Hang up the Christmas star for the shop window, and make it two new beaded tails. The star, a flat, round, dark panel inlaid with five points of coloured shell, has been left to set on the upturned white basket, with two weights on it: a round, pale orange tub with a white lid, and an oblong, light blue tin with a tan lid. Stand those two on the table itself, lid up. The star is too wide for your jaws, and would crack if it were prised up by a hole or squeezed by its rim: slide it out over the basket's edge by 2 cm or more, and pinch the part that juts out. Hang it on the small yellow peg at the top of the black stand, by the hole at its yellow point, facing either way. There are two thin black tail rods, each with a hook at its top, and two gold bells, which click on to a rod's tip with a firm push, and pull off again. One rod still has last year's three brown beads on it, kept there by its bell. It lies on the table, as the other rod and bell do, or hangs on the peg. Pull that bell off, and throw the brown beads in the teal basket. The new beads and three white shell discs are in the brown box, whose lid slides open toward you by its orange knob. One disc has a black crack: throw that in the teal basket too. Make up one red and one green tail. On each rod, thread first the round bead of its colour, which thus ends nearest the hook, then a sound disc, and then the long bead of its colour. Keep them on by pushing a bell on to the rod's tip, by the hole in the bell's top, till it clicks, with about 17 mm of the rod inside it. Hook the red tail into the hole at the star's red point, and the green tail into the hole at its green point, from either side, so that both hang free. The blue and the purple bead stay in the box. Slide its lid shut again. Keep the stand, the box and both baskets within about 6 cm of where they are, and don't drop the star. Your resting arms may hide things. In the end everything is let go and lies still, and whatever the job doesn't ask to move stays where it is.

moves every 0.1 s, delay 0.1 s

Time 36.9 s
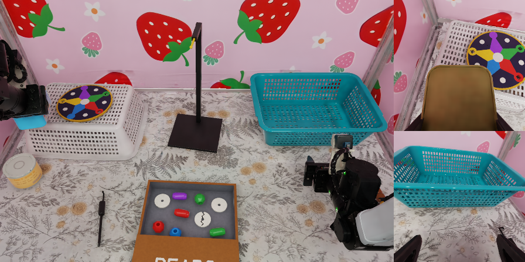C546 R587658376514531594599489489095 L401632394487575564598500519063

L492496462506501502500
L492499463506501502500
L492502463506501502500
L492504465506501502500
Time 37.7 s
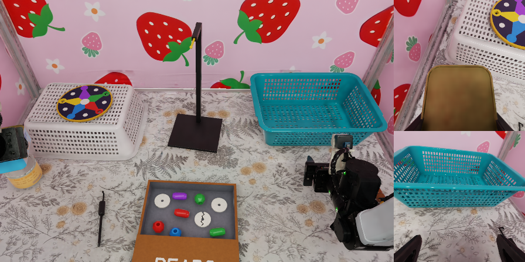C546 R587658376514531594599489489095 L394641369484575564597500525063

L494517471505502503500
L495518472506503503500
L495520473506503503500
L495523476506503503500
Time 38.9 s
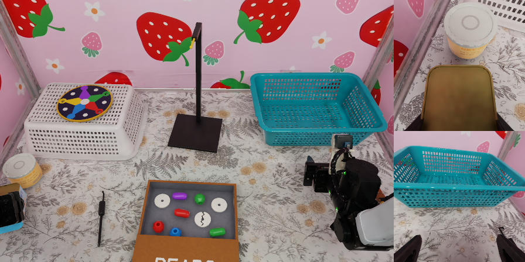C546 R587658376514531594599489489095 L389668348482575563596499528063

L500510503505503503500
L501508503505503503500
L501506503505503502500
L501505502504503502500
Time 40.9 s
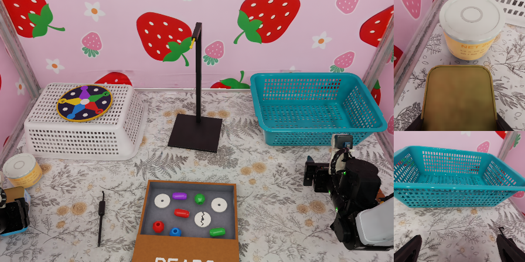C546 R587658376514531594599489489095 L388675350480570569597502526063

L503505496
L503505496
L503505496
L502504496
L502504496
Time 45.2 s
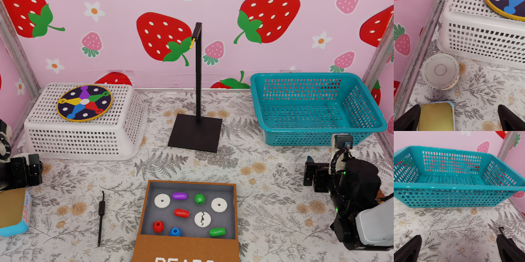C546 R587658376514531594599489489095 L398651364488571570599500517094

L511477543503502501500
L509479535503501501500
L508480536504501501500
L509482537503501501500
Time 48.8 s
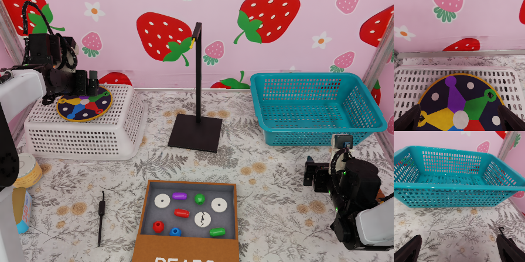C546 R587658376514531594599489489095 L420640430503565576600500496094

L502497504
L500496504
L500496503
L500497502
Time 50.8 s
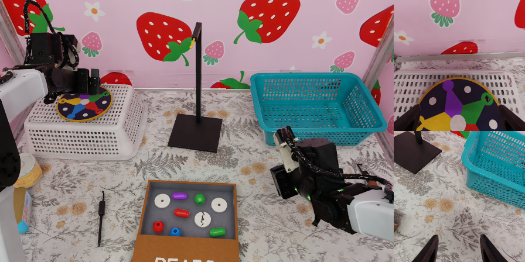C546 R554655367489562577593478531054 L421639431504563577600500495094

R469515473474489486500
R470515471474489486500
R470514471475489486500
R471512471475489487500
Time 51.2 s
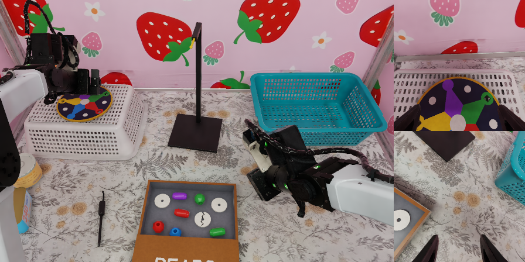C546 R540656362485578561584477550054 L421640431504564577600500495094

R470511470475489487500
R470510469475488487500
R470509468475487487500
R471509467474487487500
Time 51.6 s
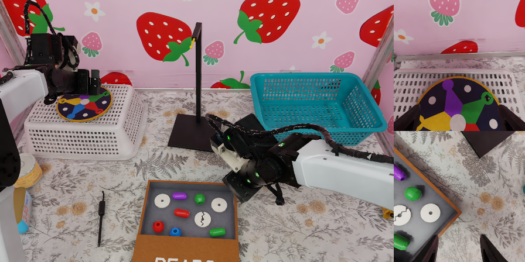C546 R526657357486589543573480565054 L421640431504564577600500495094

R472509466474487486500
R473509465473486486500
R477508464474487486500
R489507468479490487500
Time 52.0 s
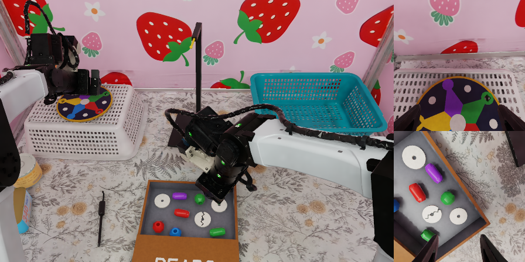C546 R511657353488596524562488578054 L421640431504564577600500495094

R495509470481491488500
R499511472483492489500
R498512476484493490500
R502515479487494491500
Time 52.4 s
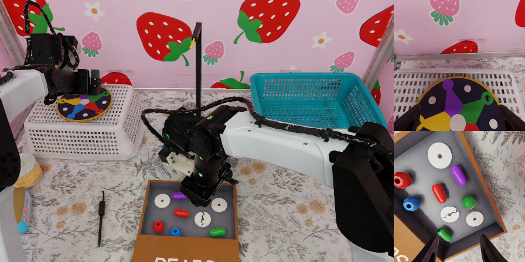C546 R505659349493599510554495584054 L421640431504564577600500495094

R507514482490496492500
R509513485492497493500
R509513487493498494500
R509515487493498494500
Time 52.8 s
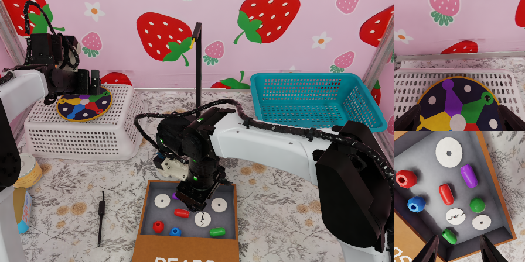C546 R503661347495600506552498585054 L421640431504564577600500495094

R509517487494498494500
R510518487494498494500
R510516486494498494500
R510514487494498494500
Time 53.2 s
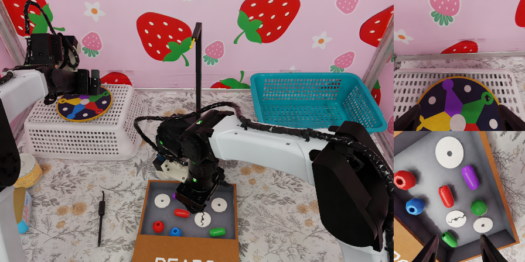C546 R503663347494600506552498586054 L421640431504564577600500495094

R510511487494498494500
R511511487494498494500
R511511486493498493500
R511511486493498493500
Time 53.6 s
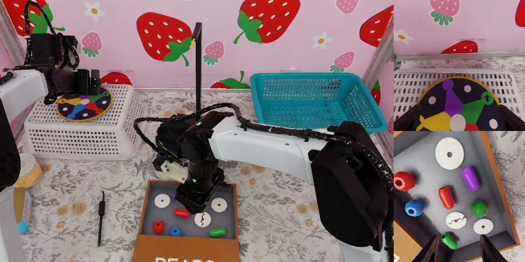C546 R503664347494600506551498586054 L421640431504564577600500495094

R511510487494499494500
R509506490495499495500
R506501494497500497500
R503499497
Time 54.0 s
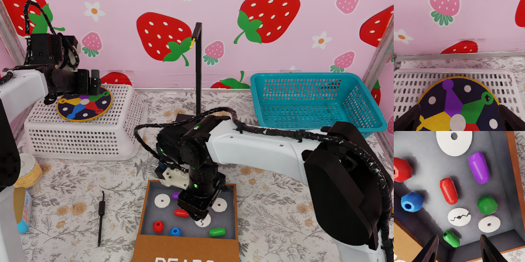C546 R505667344499600501550500586054 L421640431504564577600500495094

hold
R499499501
R498499502
R498499502
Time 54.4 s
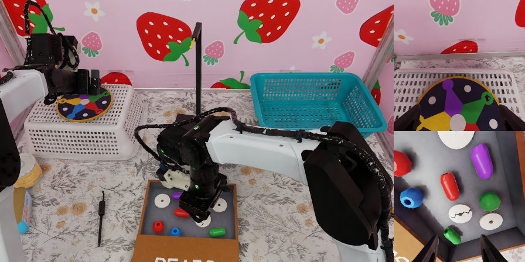C546 R506667343500600499550500586054 L421640431504564577600500495094

R498499502
R498499502
R498499502
R498499502
R498498502
R499506503
R500514503
R501521503
R503524502
R504522501
R503518501
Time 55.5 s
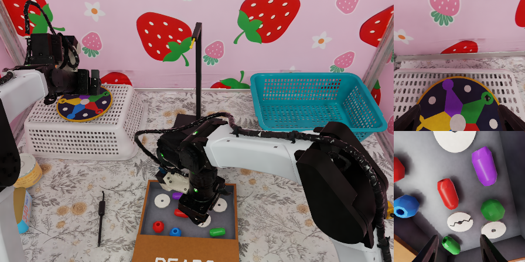C546 R505671344500600500550500586054 L421640431504564577600500495094

R502515501
R503515500
R504514499
R505514499
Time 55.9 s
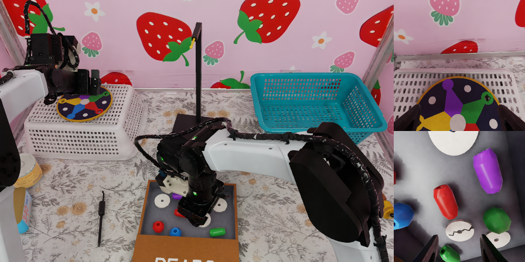C546 R505674344499600500550500586054 L421640431504564577600500495094

R504514499
R504513499
R505511498
R506508498
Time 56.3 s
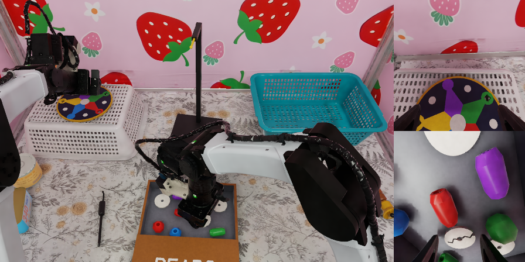C546 R505677345499600500550500586054 L421640431504564577600500495094

R505506499
R505506499
R505506498
R505505498
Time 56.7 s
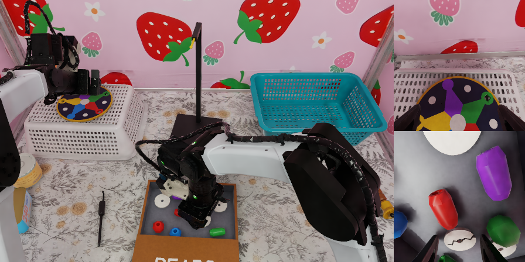C546 R505677344499600500550500586054 L421640431504564577600500495094

R504503499
R502501501
hold
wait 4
R501501501500501500480
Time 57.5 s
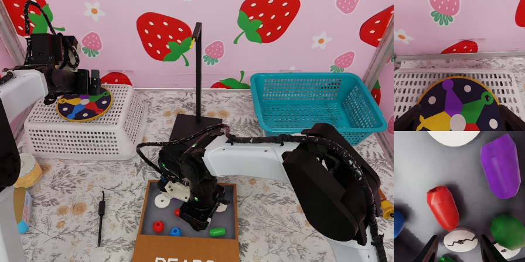C546 R505678344500600500550500587054 L421640431504564577600500495094

R501501501500501500480
R500500499500501500489
R500501497500500500495
R500501497500500500495
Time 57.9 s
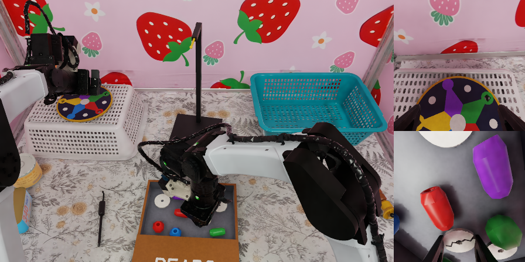C546 R506678345500600500550500586039 L421640431504564577600500495094

R500501497500500500495
R501481498499501500505
R501461498
R507445505501503500500
R510433514504505503500
R518437523507508504500
R526445529508511505500
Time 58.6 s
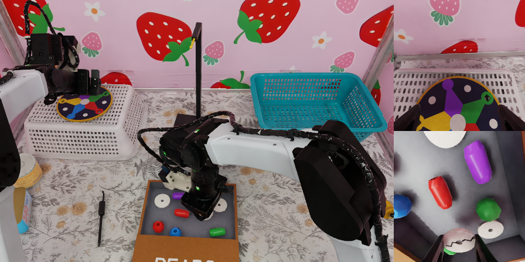C546 R507669346500600499552501585039 L421640431504564577600500495094

R528455532509512504500
R520465524508509504500
R519466526509509504500
R520464530511509505500
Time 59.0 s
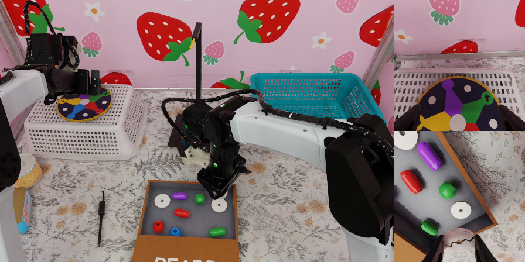C546 R516661354498600502562499578039 L421640431504564577600500495094

R524462536512511506500
R521463534512510506500
R520463536514510506500
R518464537515510506500
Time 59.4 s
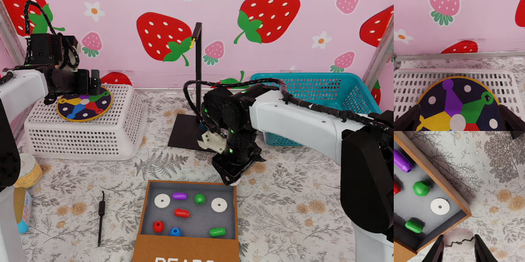C546 R524658362496600506571498571039 L421640431504564577600500495094

R521463541516511507500
R518464538515510506500
R520463540515511506500
R519463541516511507500
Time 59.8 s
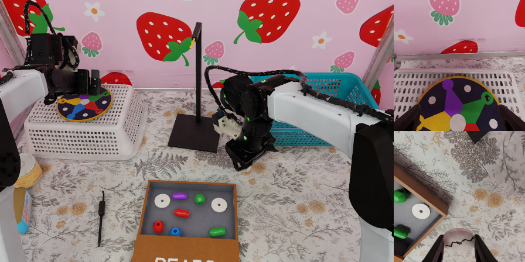C546 R532655370494599513578496562039 L421640431504564577600500495094

R522464544517512507500
R518466539515511506500
R519466540516511506500
R519466542516512507500
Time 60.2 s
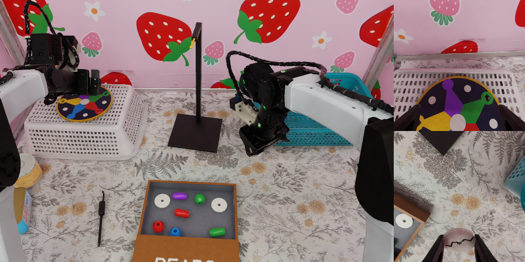C546 R540652379493598521585495553039 L421640431504564577600500495094

R523469545516514507500
R519470541515512506500
R519473543514512506500
R519478543514512505500
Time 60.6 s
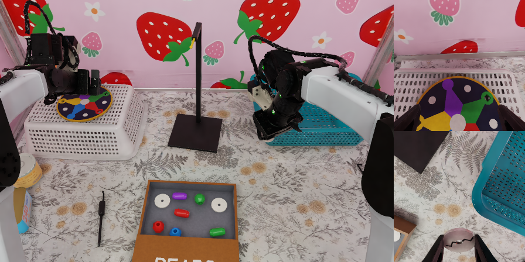C546 R548648389492595530590494542039 L421640431504564577600500495094

R523481547514513506500
R520482541513512505500
R521481543513512506500
R520479545514512506500
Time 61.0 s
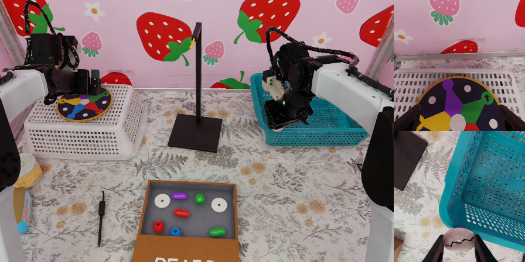C546 R556648398494593536595494531039 L421640431504564577600500495094

R523480549515513506500
R520481543514512505500
R521482543514512505500
R521483545514512505500
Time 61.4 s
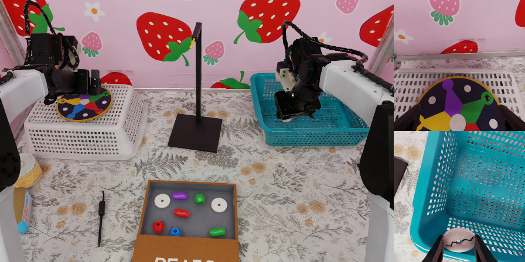C546 R564649407495590542598496520039 L421640431504564577600500495094

R524483550515512506500
R520482542514510505500
R516490539513509504500
R510494536513507504500
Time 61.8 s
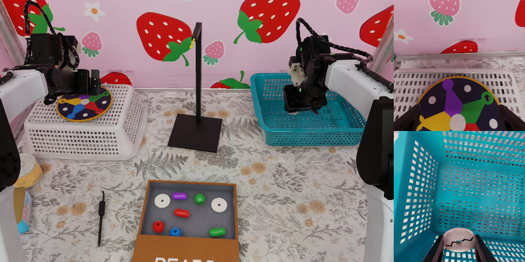C546 R572652416497588547600498510039 L421640431504564577600500495094

R507496537513506503500
R503498532512505503500
R502495528511504502500
R502491525511503502500
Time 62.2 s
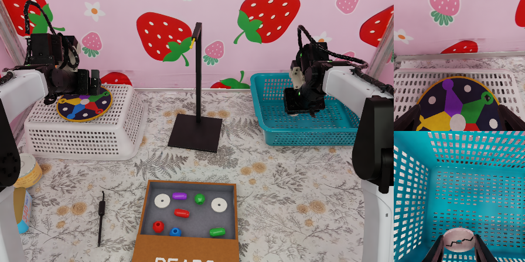C546 R573658421498587550600499506039 L421640431504564577600500495094

R502492522510503502500
R502493520509502501500
R501495518508502501500
R501496516507502501500
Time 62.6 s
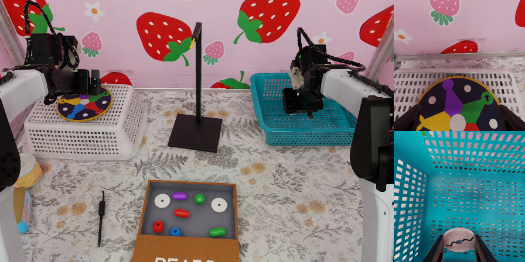C546 R574660424498585553600499505039 L421640431504564577600500495094

R501497515506502501500
R501497514506502501500
R501495513506502501500
R501491512506502501500
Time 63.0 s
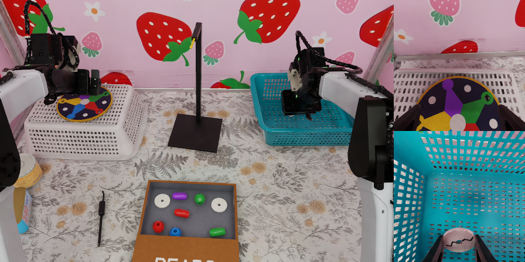C546 R574662425498585553600499505039 L421640431504564577600500495094

R501489512506502501500
R501489511506502501500
R501489511506502501500
R501489511506502501500
R501490510506502501500
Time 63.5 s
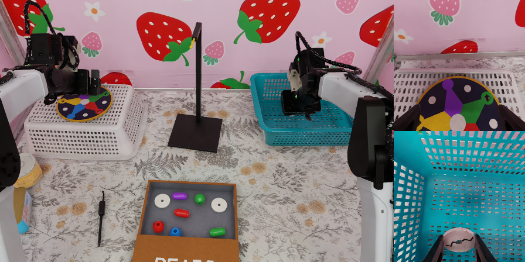C546 R574662426498584554600500505039 L421640431504564577600500495094

R501491508504502501500
R501493505503501500500
R501495503
R501495503
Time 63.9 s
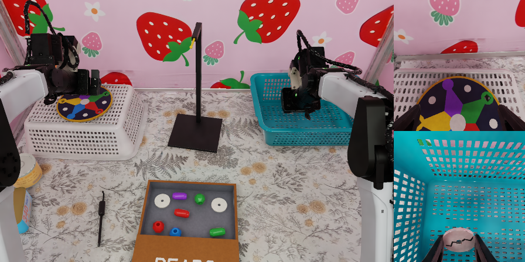C546 R574661428498583556600500503039 L421640431504564577600500495094

R501496502
R501496501
R500496501
R500496501
R500496501
R500497501
hold
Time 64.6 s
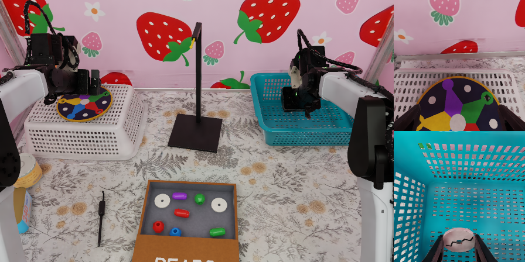C546 R574660428498582557600500503039 L421640431504564577600500495094

hold
hold
R500499500500500500520
R500499500500500500520
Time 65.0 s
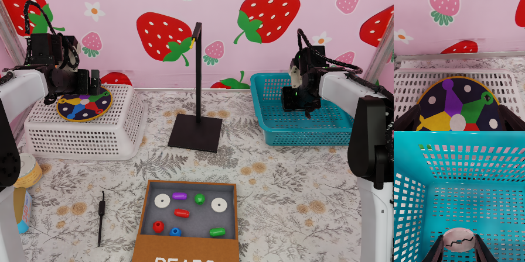C546 R574660428498582557600500503042 L421640431504564577600500495094

R500499500500500500513
hold
hold
hold
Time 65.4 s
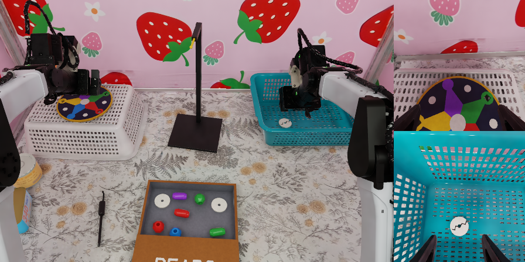C546 R574660428498582558600500503058 L421640431504564577600500495094

R500483494
R500466489
R501450483
R503437479
R510438471
